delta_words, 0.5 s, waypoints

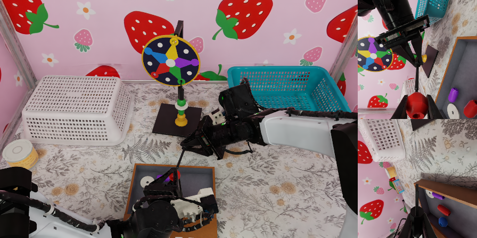R 20 592 466, -79 59 16, 53 79 -30, 14. L -13 575 356, 26 17 95, 21 95 -23, 26. Camera 714, 0 73 69, 100 0 0

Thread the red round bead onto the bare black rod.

R left 7 near 6 ccw 1 close 14 L left 3 up 1 away 3 tipaway 0 close 6
